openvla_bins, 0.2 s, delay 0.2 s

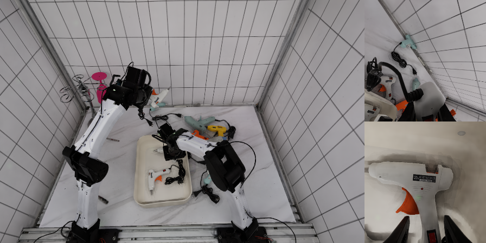R -47 178 969, -11 45 89, 97 -14 20, 47. L -163 -122 858, 10 -16 98, 46 -87 -19, 27. Camera 891, -1 -65 -76

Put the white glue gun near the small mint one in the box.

127 114 113 128 128 128 129 128 128 128 127 127 128 0
